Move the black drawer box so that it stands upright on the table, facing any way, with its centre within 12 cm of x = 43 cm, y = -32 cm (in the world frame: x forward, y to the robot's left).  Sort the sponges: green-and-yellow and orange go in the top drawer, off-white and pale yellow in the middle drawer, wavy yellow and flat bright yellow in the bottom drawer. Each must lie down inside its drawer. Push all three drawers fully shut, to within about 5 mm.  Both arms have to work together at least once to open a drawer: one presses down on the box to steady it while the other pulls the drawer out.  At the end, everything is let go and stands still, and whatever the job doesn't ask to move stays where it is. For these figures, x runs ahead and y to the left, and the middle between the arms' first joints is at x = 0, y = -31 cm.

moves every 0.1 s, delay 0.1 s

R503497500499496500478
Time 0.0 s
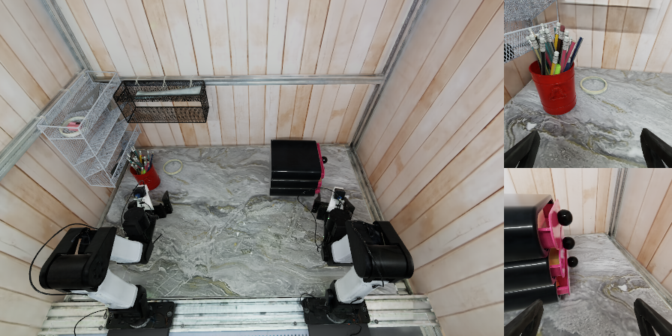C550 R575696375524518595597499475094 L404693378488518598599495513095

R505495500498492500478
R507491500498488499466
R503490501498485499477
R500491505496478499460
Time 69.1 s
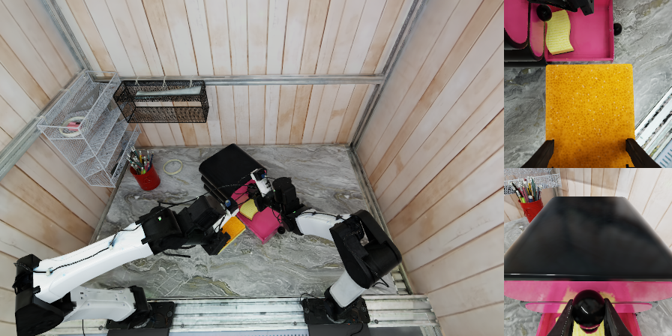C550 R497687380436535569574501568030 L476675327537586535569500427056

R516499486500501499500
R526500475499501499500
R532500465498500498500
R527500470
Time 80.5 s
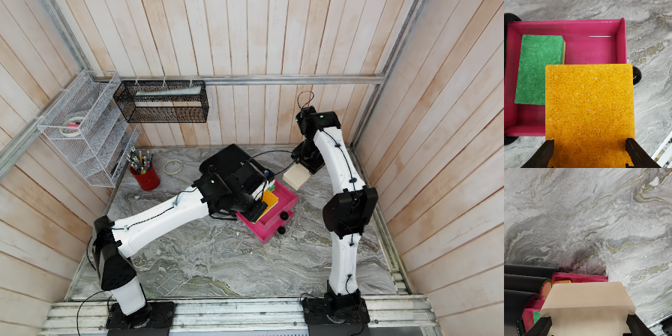C550 R549670390503598518569511428058 L505670351540584536568500427056

R521523522497500498500 L511504512498501503500
R516534519493499499500 L511503512498501503500
R517543519491500499500 L514501515498501503500
R511551514490500499500 L513503515498501503500
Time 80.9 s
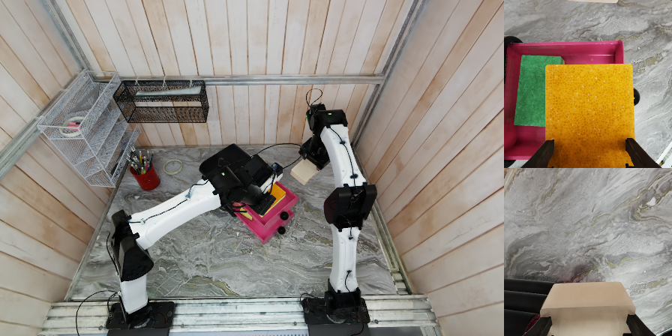C550 R555676396504599516569509428058 L511669356540584536568500426056

R508553507490501499500 L510505514498501503500
R502552504491501499500 L508506512497501504500
R500543505494501499500 L505506508497501503500
R500540508497501500500 L501507504497500503500
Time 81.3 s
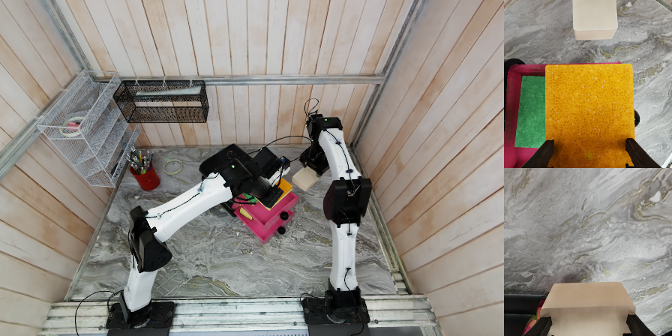C550 R558689396505600506568501427058 L517668361540584537567500426056

R500538507 L496508499497500504500
R500536506 L495507499498500503500
R499524507 L497506500498500502500
R499517508 L497507500498500502500
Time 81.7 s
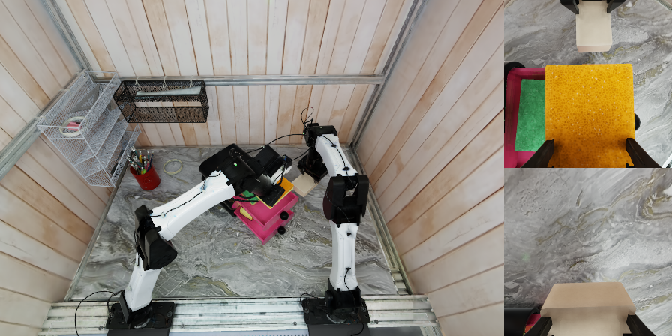C550 R558699396506600503568498427058 L516668361539585536567500426056

R499514508 L497507500498500502500
R500516504 L497506500
R500514504 L498506500
R500513504 L499504500
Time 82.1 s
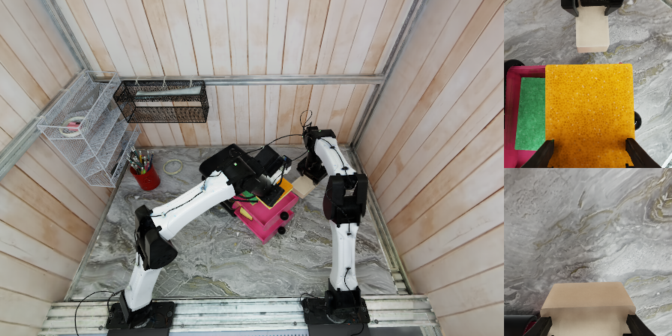C550 R558703397506600504568499427058 L516669361538586535568500426056

R500512504 L499503500
R500513502
R500510502
R500506502
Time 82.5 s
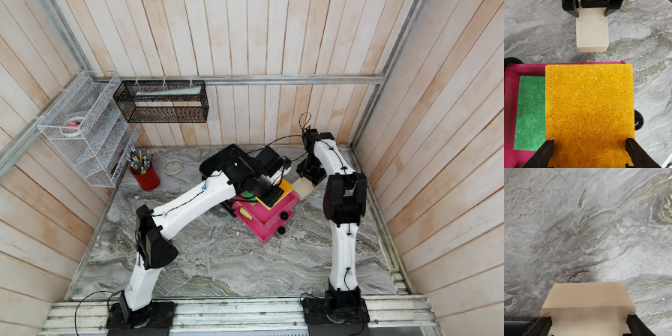C550 R558706397506600504568499427058 L516670361538586534568500426056

R500503503
R500503502
R500503501
R500503501
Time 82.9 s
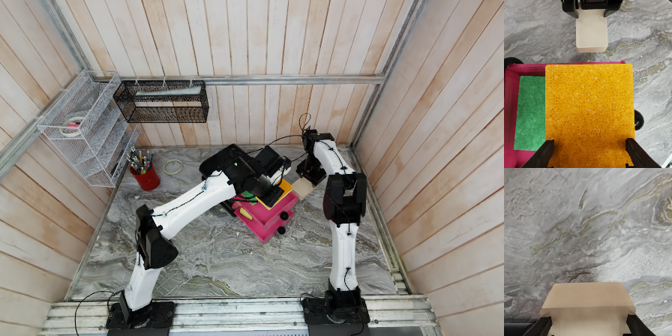C550 R558706397505600505568500427058 L516670361538586534567500426056

R500503500
R500503500
R500503500
R500502500
R500502500
R500502499
R500502499
hold
R502515501 L496504498500502500500
R504529503500500499500 L493510496
R504536503 L489511495501503499500
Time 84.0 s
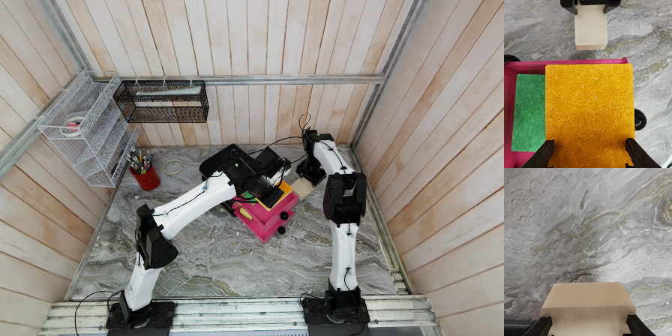C550 R558709397505600505568500426058 L514676360534589531567500426056

R504536504 L491499495503504496500
R503532506 L497495499506503492500
R502529507 L503499502507502491500
R502520507 L506505504506502492500
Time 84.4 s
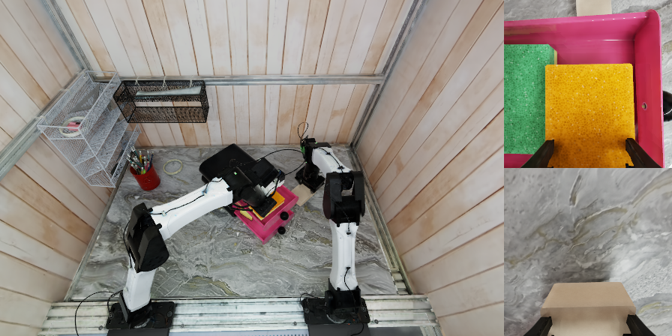C550 R558718397505600504567499426058 L509684357533590529565501424056

R502513505 L509506505505501493500
R502507504501500499529 L509502506505501493500
R503505502500500499529 L509500505505500493500
R502504500499500499515 L506497504504500495500
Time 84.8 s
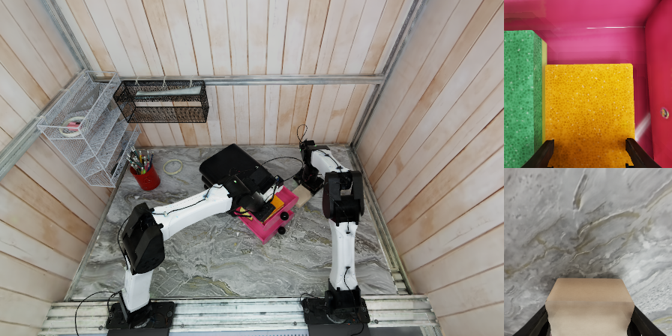C550 R558720398505600506567501426086 L510690358536588531564500423056

R503504500 L504498502503500497500
R503489499 L502498501501500498514
R502473498 L501498500501500499514
R502464499 L500498499500500499509
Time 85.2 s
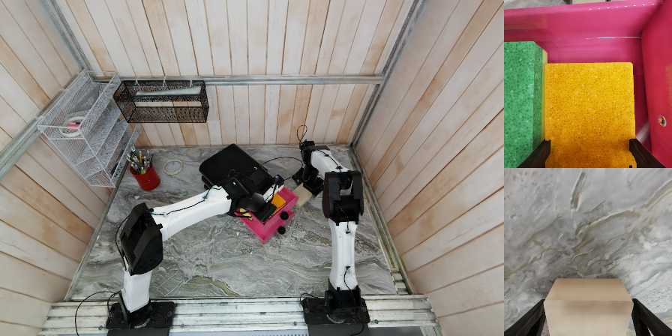C550 R558720398505600504567500426086 L511690359539586532564500423068

R502459493505494499500 L500498499
R503458483509489499500
R503457477512484499500 L499483499
R503453483518482499500 L499468499
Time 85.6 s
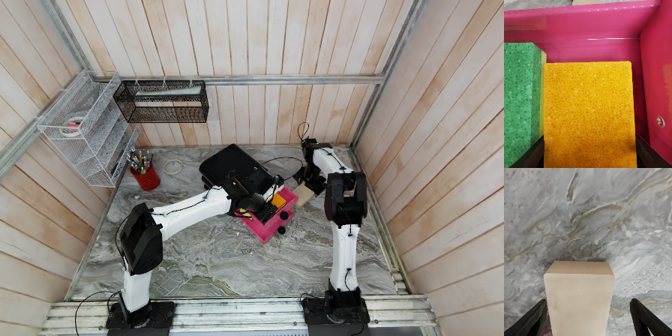C550 R559713391505600506572500430086 L511690359539586532564500423069

R502460494518484499500 L499463499
R502466494518483499500 L495456495
R501469493518481500500 L487459487499500501500
R501472493516483500500 L484466485
